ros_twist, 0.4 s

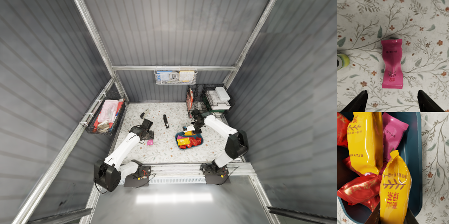R 270 -154 119, -1 19 -98, 99 13 1, 20. L 234 236 129, 33 1 -94, 10 -99 2, 67. Camera -114 66 882, 63 -1 -78, -2 -100 0

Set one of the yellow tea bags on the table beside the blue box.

right_twist: {linear: {x: -0.001, y: 0.004, z: 0.004}, angular: {x: 0.01, y: -0.01, z: 0.00}}
right_gripper: {position: 0.007}
left_twist: {linear: {x: 0.000, y: 0.000, z: 0.000}, angular: {x: 0.00, y: 0.00, z: 0.00}}
left_gripper: {position: 0.068}
